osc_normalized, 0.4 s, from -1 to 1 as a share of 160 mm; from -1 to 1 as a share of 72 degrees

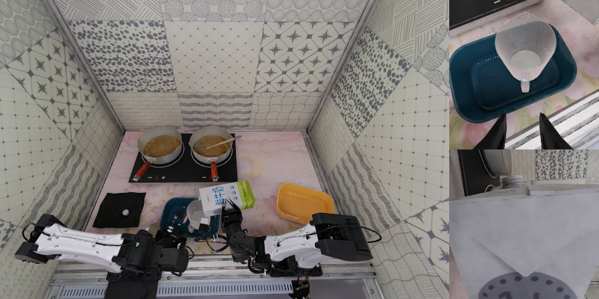R 179 -40 199, 97 24 -4, 5 -5 100, 49. L 84 125 141, 59 -28 -76, -45 -89 -2, 37. Camera -127 -21 890, 63 -2 -78, -2 -100 1

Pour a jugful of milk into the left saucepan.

[0.001, -0.001, 0.002, -0.003, -0.001, 0.003, 0.86, -0.001, 0.001, 0.001, -0.003, -0.006, -0.004, 0.18]
